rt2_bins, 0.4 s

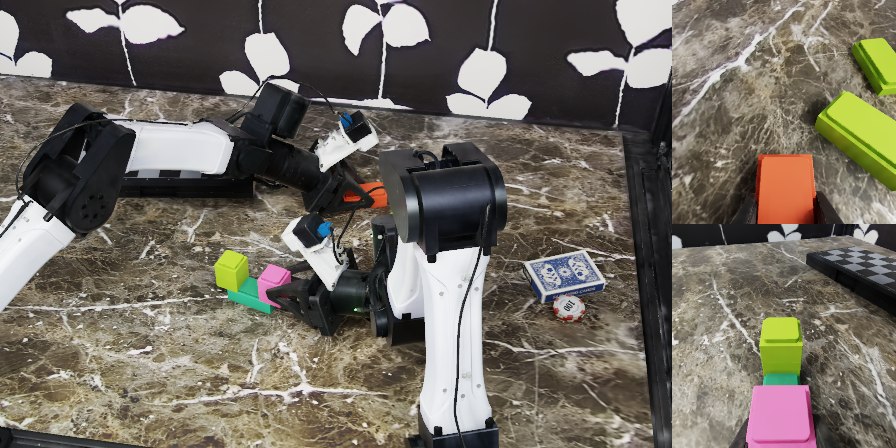R 281 -62 43, 24 93 -27, 97 -25 -1, 31. L 511 -133 15, 28 -79 -54, -94 -34 1, 31. Camera -565 -276 937, 73 12 -67, 16 -99 0

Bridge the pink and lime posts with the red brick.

0 128 128 128 128 128 128 255 91 148 151 129 128 103 255
